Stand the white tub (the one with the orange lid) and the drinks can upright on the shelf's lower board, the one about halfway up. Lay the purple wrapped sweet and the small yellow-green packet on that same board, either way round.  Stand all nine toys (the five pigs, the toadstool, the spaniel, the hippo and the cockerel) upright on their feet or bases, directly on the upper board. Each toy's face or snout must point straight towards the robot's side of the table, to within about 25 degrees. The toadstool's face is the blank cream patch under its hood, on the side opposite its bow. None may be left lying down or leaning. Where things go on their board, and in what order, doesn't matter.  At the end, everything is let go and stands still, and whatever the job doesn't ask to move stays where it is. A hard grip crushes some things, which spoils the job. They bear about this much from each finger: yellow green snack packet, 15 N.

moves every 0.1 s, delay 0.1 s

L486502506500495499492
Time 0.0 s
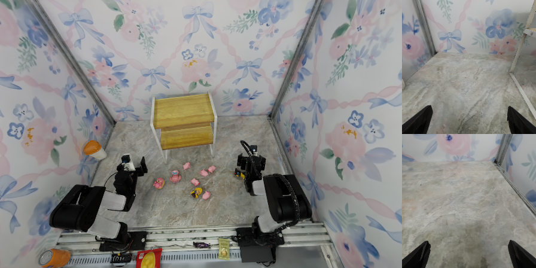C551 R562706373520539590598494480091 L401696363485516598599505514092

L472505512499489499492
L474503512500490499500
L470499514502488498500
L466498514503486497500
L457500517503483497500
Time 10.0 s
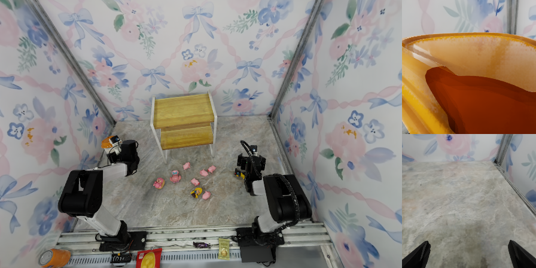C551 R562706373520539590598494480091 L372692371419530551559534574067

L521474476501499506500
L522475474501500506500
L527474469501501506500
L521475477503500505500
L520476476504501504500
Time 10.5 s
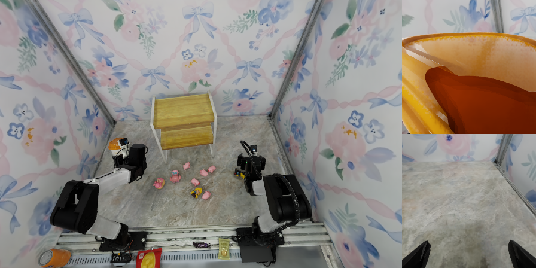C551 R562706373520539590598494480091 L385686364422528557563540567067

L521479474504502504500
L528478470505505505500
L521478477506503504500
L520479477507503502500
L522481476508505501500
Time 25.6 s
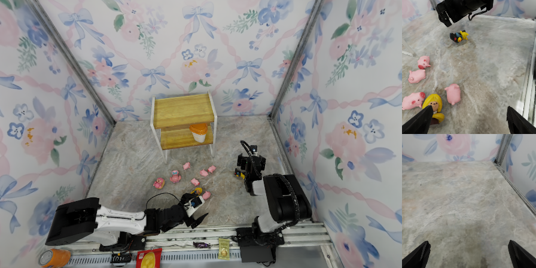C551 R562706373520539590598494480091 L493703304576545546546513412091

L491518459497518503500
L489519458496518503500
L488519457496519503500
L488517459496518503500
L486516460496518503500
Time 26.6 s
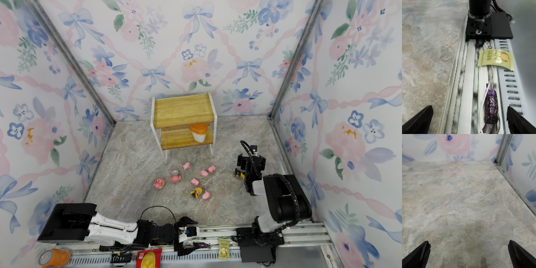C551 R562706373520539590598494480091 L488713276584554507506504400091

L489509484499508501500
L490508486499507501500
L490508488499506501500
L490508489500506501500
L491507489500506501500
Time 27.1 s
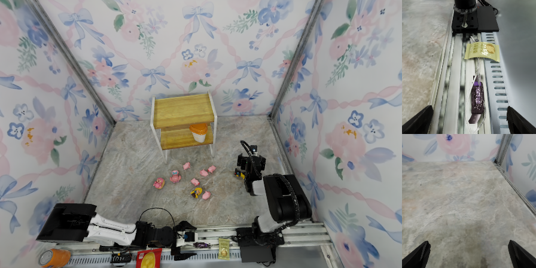C551 R562706373520539590598494480091 L486715271583556500499501400091

L490507489500506501500
L491506492500504501500
L492506495500503501500
L493506497
L493507498
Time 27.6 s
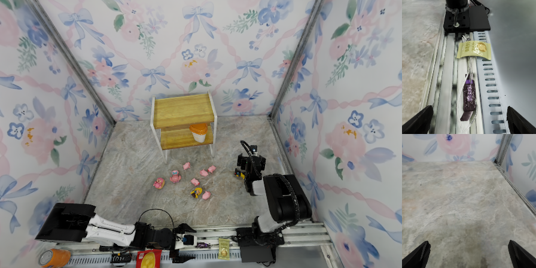C551 R562706373520539590598494480091 L485715268583556496494500400091

L493507498
L493507498
L494506499
L497503499
hold
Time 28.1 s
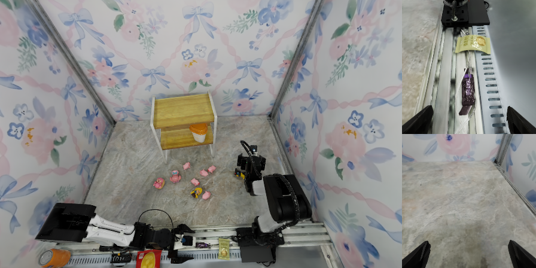C551 R562706373520539590598494480091 L484717268582557495494500400091

hold
hold
hold
hold
hold
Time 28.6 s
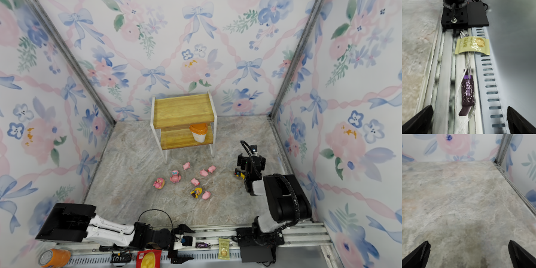C551 R562706373520539590598494480091 L484716268582556495493501400091

hold
L506506502501500500494
L512510504501501500494
L511508504501501500488
L516501502500500498488
L521493501500500494488
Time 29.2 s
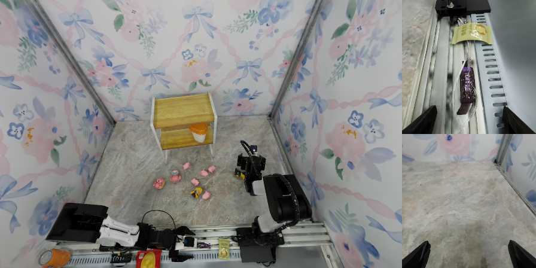C551 R562706373520539590598494480091 L484722268580560494491501400078

L522496501500500495488
L519497501500500496488
L518496501499499496488
L516498502500499497488
L515499502500499498488
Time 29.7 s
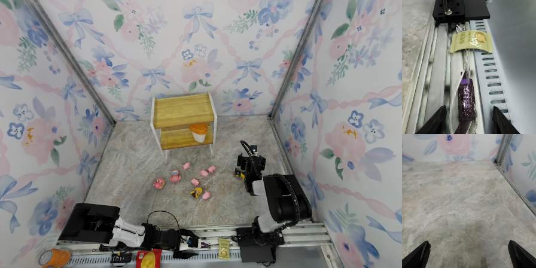C551 R562706373520539590598494480091 L489723267581558493490501400055

L514501502500499499488
L510501502500499499492
L507501503
L504501503
L503501503
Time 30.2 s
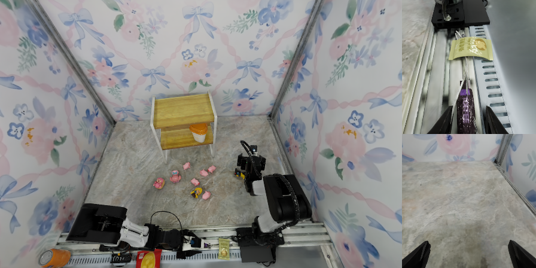C551 R562706373520539590598494480091 L492723267583556493490501400041

L503501503
L503501503
L503501503
L502501503
L501501502
hold
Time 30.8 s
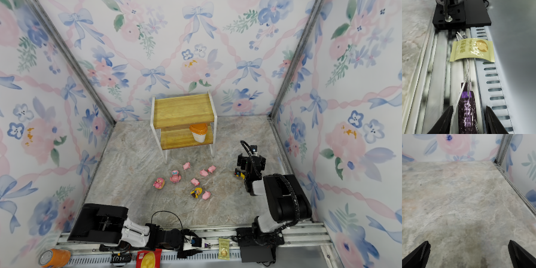C551 R562706373520539590598494480091 L493723268583556493491501400041

hold
hold
hold
L499501500500500501495
L499501500500500501495
L499501500500500501494
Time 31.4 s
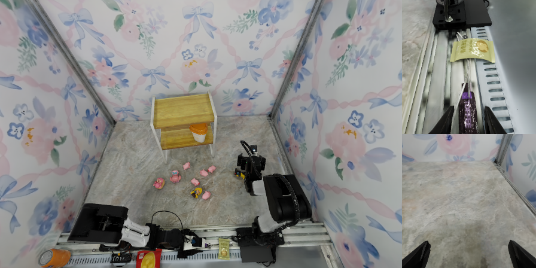C551 R562706373520539590598494480091 L493723268583556493491501400038

L499501500500499501494
L499501500500499501494
L499501501500499501494
L498501501500499500494
L498501501500500500494
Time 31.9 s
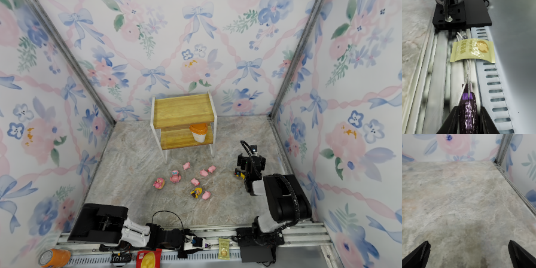C551 R562706373520539590598494480091 L493723268582556493491501400027

L499500500500500500494
L499500499500500500494
L499500499500500500494
L499499500500500499494
L499499501500500500495
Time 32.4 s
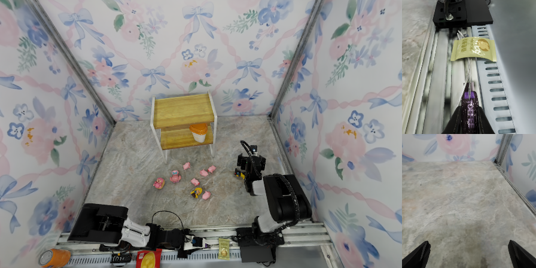C551 R562706373520539590598494480091 L493723268582557494491502400021

L499500500500500500495
L499499499500500500507
hold
hold
hold
hold
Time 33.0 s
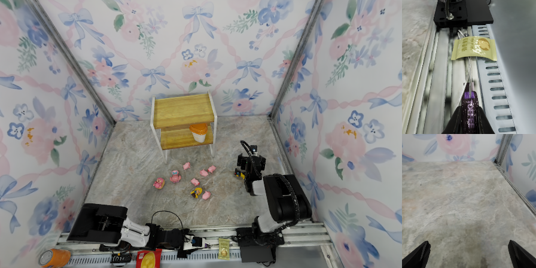C551 R562706373520539590598494480091 L492723268582557494492502400021

hold
L501491500499500499500
L501482500
L503471509501496497500
L505466518502492497500
L507473531504486497500
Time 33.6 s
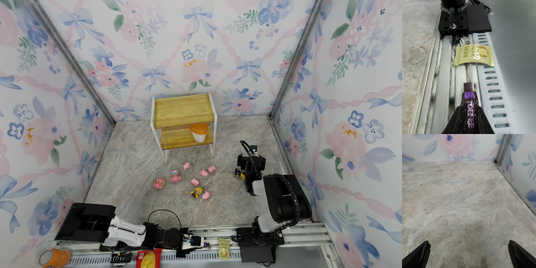C551 R562706373520539590598494480091 L492717269583555495493502400021

L508481542505481498500
L506491537504483500500
L505491539504482499500
L507485542505481496500
L508483538505483494500
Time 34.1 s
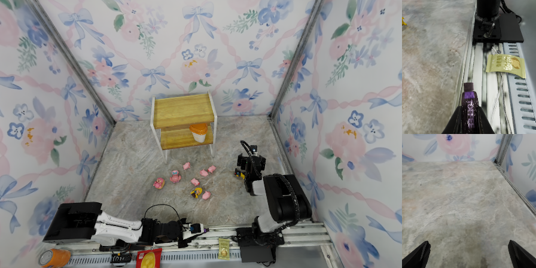C551 R562706373520539590598494480091 L492712282582555515513508401021

L507479540505482493500
L507476542505481492500
L508475538505483491500
L506472540505482491500
L504471542506481490500
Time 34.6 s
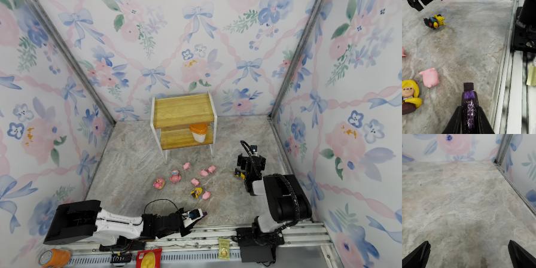C551 R562706373520539590598494480091 L490710296578552536534513407021

L504471539505483490500
L502470541505482490500
L500468542506481489500
L501468538506482489500
L498467539506482489500
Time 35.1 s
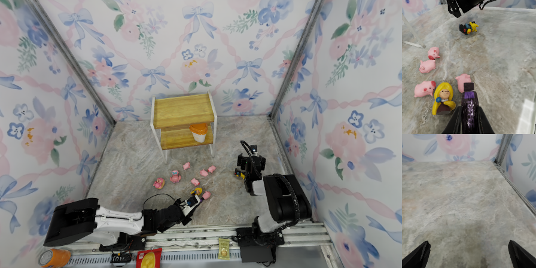C551 R562706373520539590598494480091 L487705310570546555554517418021

L495466541506481488500
L495467539506482489500
L493465539506481488500
L491464539507481488500
L491467536506483489500
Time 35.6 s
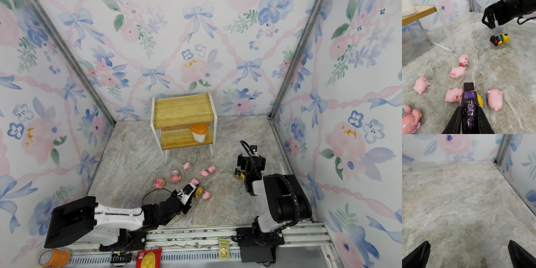C551 R562706373520539590598494480091 L482699323558538572572518432021

L488466536507482489500
L487464537507480489500
L488466533507482489500
L485465534507481488500
L481466534507480489500
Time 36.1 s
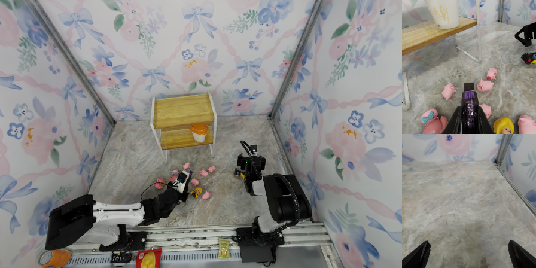C551 R562706373520539590598494480091 L475692334543530585586516451021

L484469530507483490500
L482467530507482489500
L479467531508480489500
L481470527507483490500
L480470527507483490500
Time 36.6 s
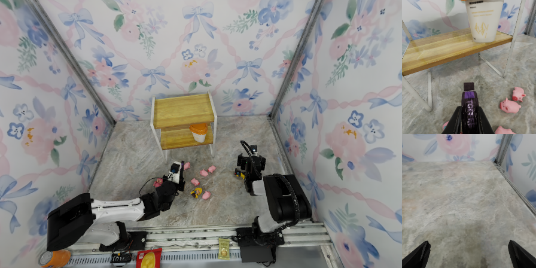C551 R562706373520539590598494480091 L466685345524522594595513473021

L481474525507484491500
L481474525507484491500
L487478520506488492500
L491483518505490493500
L494486517504492494500
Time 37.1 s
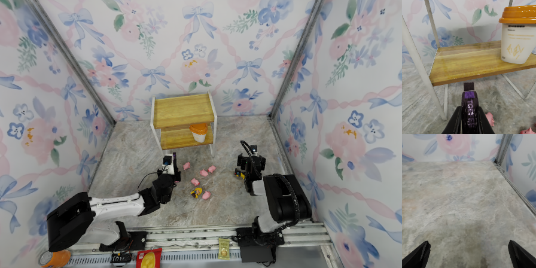C551 R562706373520539590598494480091 L458679352508515598599508491021

L495487517503493495500
L496487515503494495500
L497488514503495496500
L498491513503496496500
L498491513503496497500
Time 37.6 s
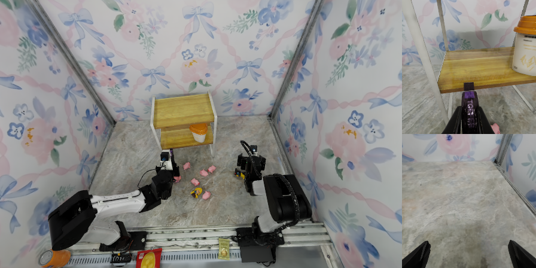C551 R562706373520539590598494480091 L455677356501513599600505498021

L498490513503496496500
L500489511503497496500
L501490509503498496500
L503492507503498497500
L503493507502499497500
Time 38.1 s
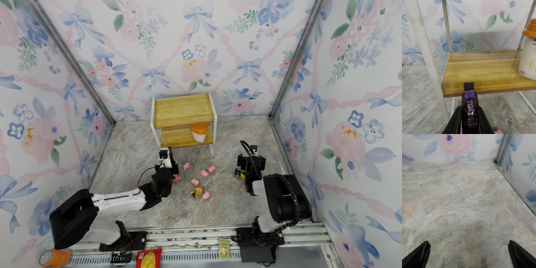C551 R562706373520539590598494480091 L453676358499513599600504501021

L503493506502499497500
L503492506502499497500
L503493505502499498500
L502496503
hold
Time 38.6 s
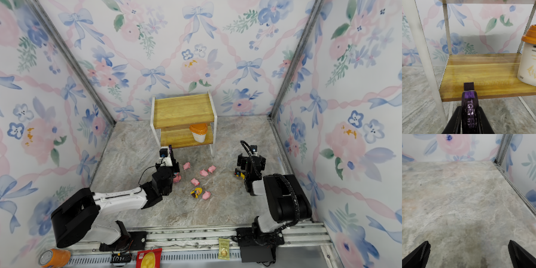C551 R562706373520539590598494480091 L454675359498511599600502502021

hold
hold
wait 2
L500501508
L500501515500501500500
L500501521
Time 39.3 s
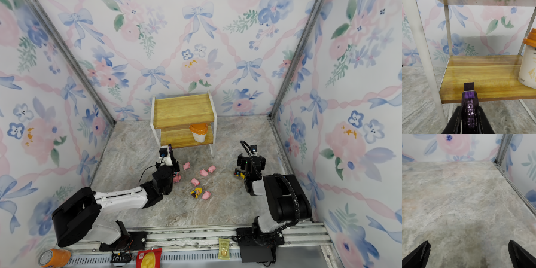C551 R562706373520539590598494480091 L454674361496511599600502504021

L503501522500504501500
L505500522500505501500
L507500522500506501500
L507500522500506501500
L508500521500505501500
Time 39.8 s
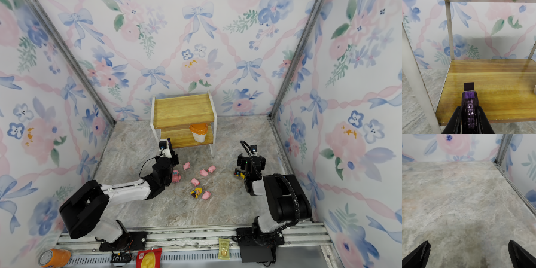C551 R562706373520539590598494480091 L451675370495511599600502505021

L508500520500505501500
L508500518500505501500
L507500513500504501500
L507501509500504501500
L507502507500504501500
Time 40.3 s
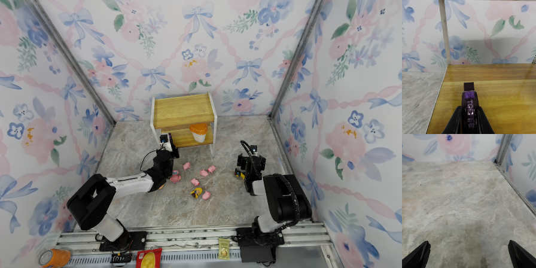C551 R562706373520539590598494480091 L452675378496511599600502504021

L506502505500504501500
L505503505500503501500
L505504505500503500500
L505504504
L504506504
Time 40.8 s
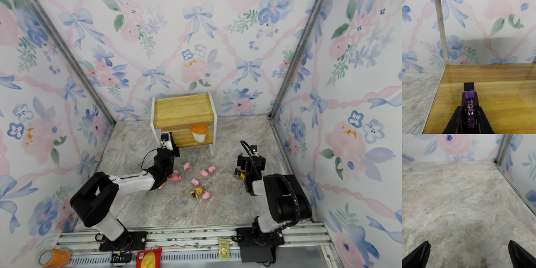C551 R562706373520539590598494480091 L452676380497511599600502503021

L505506503
L505505502
L505503501
L504501500
L504501500
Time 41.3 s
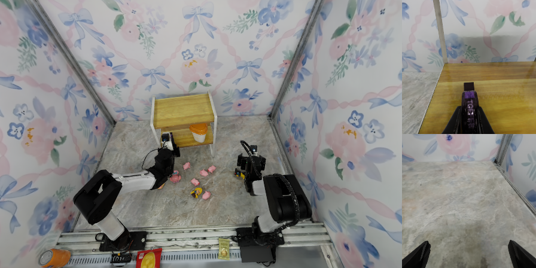C551 R562706373520539590598494480091 L452678381497511599600502503021

L504501500
L503502499
L502502499
L501502499
L500502499
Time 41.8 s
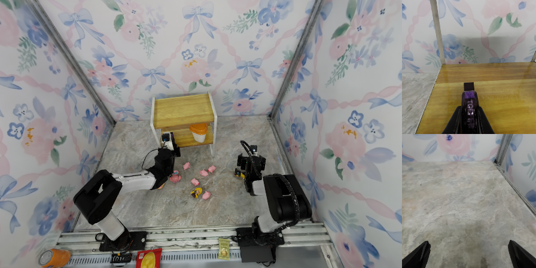C551 R562706373520539590598494480091 L453677382499510599600501501021

L500502499
L499502499
L499502499
L499502499
L499502499
L499502499
L499502499
L499502499500500501515
L499502500500500501515
L500501500500500500509
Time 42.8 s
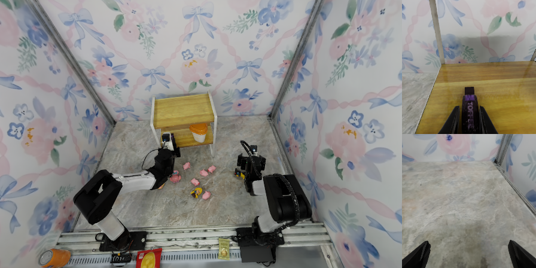C551 R562706373520539590598494480091 L453678381499511599600502501030

hold
hold
hold
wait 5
L501497488500500500521
L502495476500500500521
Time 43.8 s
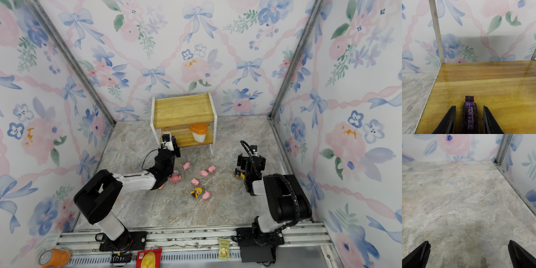C551 R562706373520539590598494480091 L453678381499511599600502500040

L500498463498501501511
L499495455497502500500
L495494464
L491508471492501500500
L489524474486503502500
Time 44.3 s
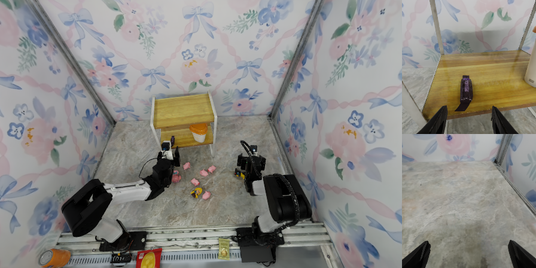C551 R562706373520539590598494480091 L455679369504514599600503496055

L490526478485503503500
L490530477483505503500
L490534476480505503500
L490531477482505503500
L488533475479505504500
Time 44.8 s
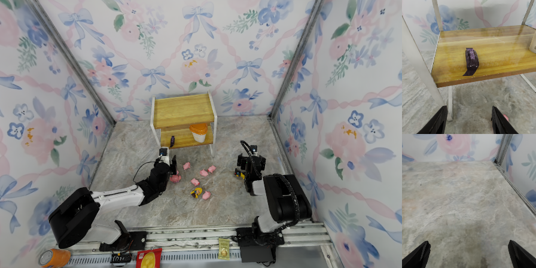C551 R562706373520539590598494480091 L451688361508531595599504491055

L485536473477505505500
L482537469474505507500
L481537467472505508500
L481533466471505510500
L480527466471505510500
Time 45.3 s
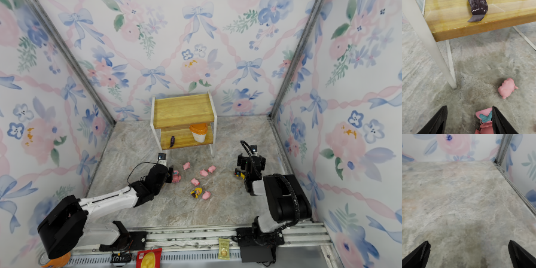C551 R562706373520539590598494480091 L447699353511553584599506484055

L482516468472506510500
L482508469473506510500
L482504470473506510500
L481504469472507510500
L481505472471507510500
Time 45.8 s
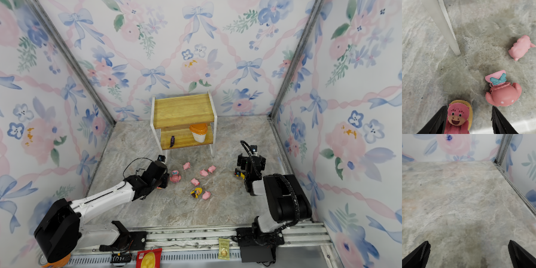C551 R562706373520539590598494480091 L440706343508580559597509475055

L482506473470507510500
L485507479469508508500
L487506483470508506500
L490504488476507504500
L494502490482506502500
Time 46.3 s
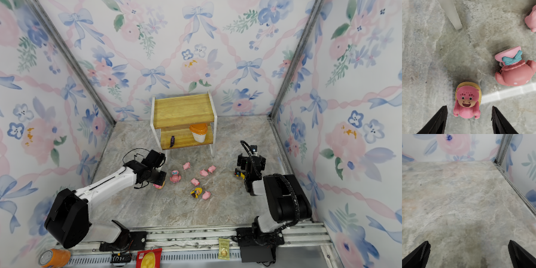C551 R562706373520539590598494480091 L436708340504595530595505468055

L496501491486506501500
L496499495488505500500
L497498498490504500500
L497497496492503501500
L498496493494503501500
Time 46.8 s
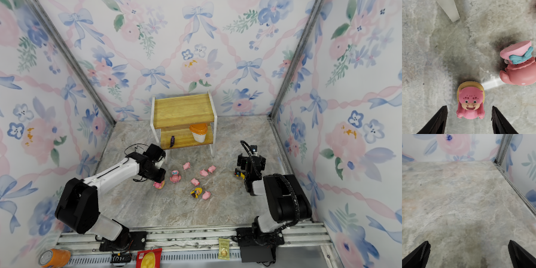C551 R562706373520539590598494480091 L434710342506598516594500465055

L498495491495502501500
L498495492496502501500
L497495493497501501500
L497495494497501502500
L498495495
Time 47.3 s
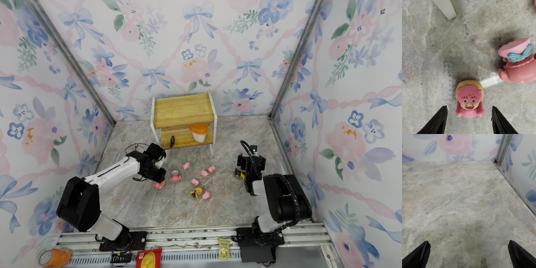C551 R562706373520539590598494480091 L435710341506599514593499463055

L498496497
L498499497
L499500498
hold
hold
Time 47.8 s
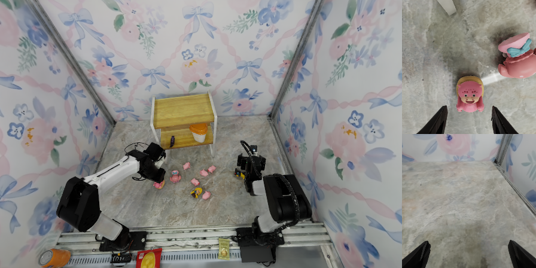C551 R562706373520539590598494480091 L434709340505599512593499463055

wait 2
L501508501501499499500
L501514502
L501520502501498498500
L500521501
L500520502
L501516503
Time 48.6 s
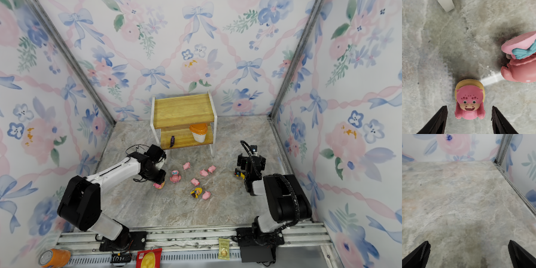C551 R562706373520539590598494480091 L434713340506599512593499463055

L501515503
L500515502
L500516501
L499515500
L499512500
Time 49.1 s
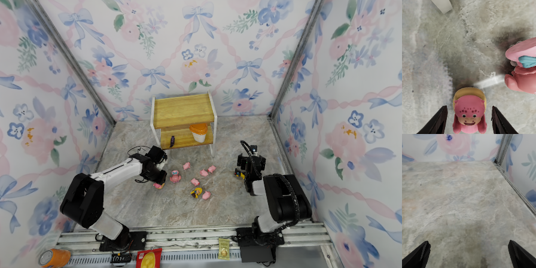C551 R562706373520539590598494480091 L435716341506599513593499463055

L499508499
L499507499
L499507498
L498507498
L498506498
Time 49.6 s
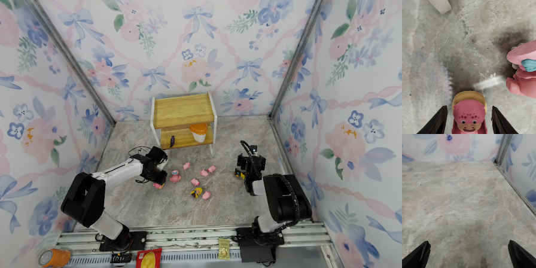C551 R562706373520539590598494480091 L435718341506599513593499463055

L499504499
hold
hold
hold
hold
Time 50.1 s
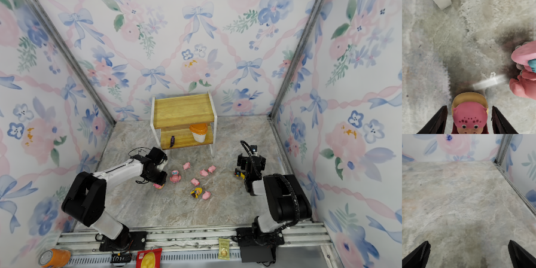C551 R562706373520539590598494480091 L434719341507599513593498464055

hold
L500500499500500500495
L500500499500500500495
L500500499500500500492
L500499500500500500492
L500499500500500500492
L500499500500500500492
